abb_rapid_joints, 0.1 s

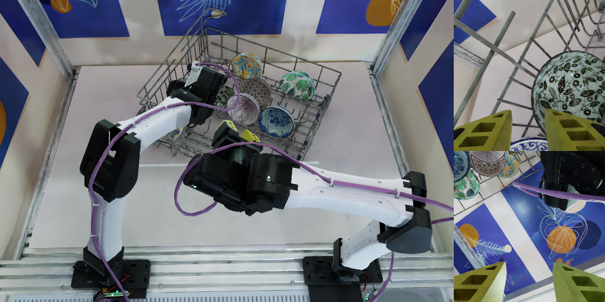R joints 79 86 87 -57 71 -92, 225 -29 354, 96 -2 -27, 17 83 54, 35. L joints -33 118 93 -25 -53 -1, 497 138 181, 77 45 -46, 12 -80 -59, 24. Camera -179 -4 938, 52 0 -86, -2 -100 -1
T_ROB_R: MoveAbsJ [78.5,85.6,87.4,-56.9,71.4,-91.8], vmax, fine, tool0;
T_ROB_R: g_MoveTo 35.4;
T_ROB_L: MoveAbsJ [-33.3,118.0,93.2,-24.6,-52.9,-0.7], vmax, fine, tool0;
T_ROB_L: g_MoveTo 23.9;

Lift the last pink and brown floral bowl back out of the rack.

T_ROB_R: g_MoveTo 35.7;
T_ROB_L: MoveAbsJ [-31.0,120.4,92.4,-20.8,-50.5,1.2], vmax, fine, tool0;
T_ROB_L: g_MoveTo 24.0;
